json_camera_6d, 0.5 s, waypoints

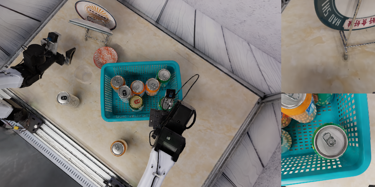R 101 80 774, 6 -23 97, 100 8 -4, 80. L -358 -229 934, 41 -67 62, 87 50 -3, 88. Camera 960, 0 -18 -98
{"right": {"position": [0.101, 0.080, 0.774], "rotation": [0.066, -0.969, -0.238, 0.996, 0.079, -0.044], "gripper": 0.080}, "left": {"position": [-0.358, -0.229, 0.934], "rotation": [0.284, -0.547, -0.787, 0.867, 0.498, -0.034], "gripper": 0.088}}

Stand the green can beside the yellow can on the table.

{"right": {"position": [0.110, 0.070, 0.778], "rotation": [0.060, -0.966, -0.251, 0.998, 0.067, -0.018], "gripper": 0.079}, "left": {"position": [-0.358, -0.229, 0.933], "rotation": [0.284, -0.547, -0.788, 0.866, 0.498, -0.033], "gripper": 0.088}}
